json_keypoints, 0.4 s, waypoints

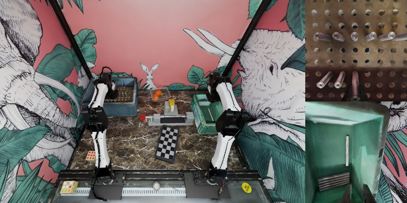R 450 -406 194, 16 -38 -91, 5 -92 39, 17. L 525 348 146, 34 1 -94, 2 -100 -1, 11. Camera -120 43 879, 64 0 -77, 0 -100 0
{"right": {"points": [430.7, -361.0, 303.7, 448.9, -389.1, 186.9, 450.8, -423.6, 201.6]}, "left": {"points": [484.0, 346.6, 258.6, 525.1, 332.6, 145.6, 524.6, 363.6, 145.8]}}

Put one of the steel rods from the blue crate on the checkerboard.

{"right": {"points": [406.9, -282.7, 318.9, 414.9, -290.2, 197.5, 437.8, -325.5, 209.0]}, "left": {"points": [453.5, 341.8, 365.4, 525.1, 330.8, 268.6, 524.6, 360.3, 269.4]}}
